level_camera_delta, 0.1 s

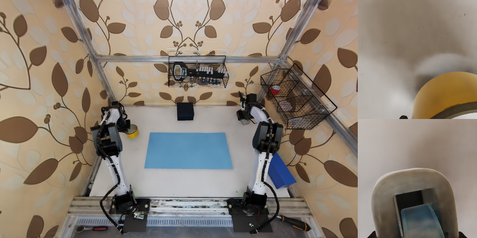R 468 807 702, 18 87 47, 97 -22 3, 62. L -364 824 587, -2 99 14, 99 0 16, 11. Camera 881, 0 76 64, 100 0 0

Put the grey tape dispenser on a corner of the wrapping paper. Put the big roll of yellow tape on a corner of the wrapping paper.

R500500500500500500461 L499478504505500502489
